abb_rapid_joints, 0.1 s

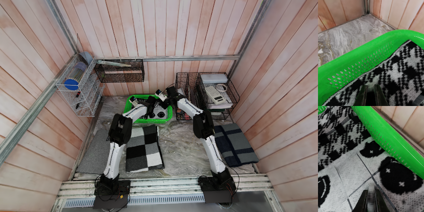R joints 25 142 125 -29 -19 -20, 560 7 95, 45 56 -69, 78 -63 0, 9. L joints -26 133 106 -45 -57 -68, 512 212 97, 53 67 -52, 79 -61 1, 9. Camera -128 28 887, 64 -1 -77, -3 -100 -1
T_ROB_R: MoveAbsJ [24.5,141.6,124.8,-29.4,-19.1,-19.8], vmax, fine, tool0;
T_ROB_R: g_MoveTo 9.0;
T_ROB_L: MoveAbsJ [-25.9,132.7,106.4,-44.5,-56.7,-68.0], vmax, fine, tool0;
T_ROB_L: g_MoveTo 8.8;

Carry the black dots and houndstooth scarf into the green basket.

T_ROB_R: MoveAbsJ [24.6,142.5,124.4,-30.3,-19.5,-20.0], vmax, fine, tool0;
T_ROB_R: g_MoveTo 0.0;
T_ROB_L: MoveAbsJ [-26.1,133.3,106.5,-46.0,-55.8,-68.1], vmax, fine, tool0;
T_ROB_L: g_MoveTo 0.0;
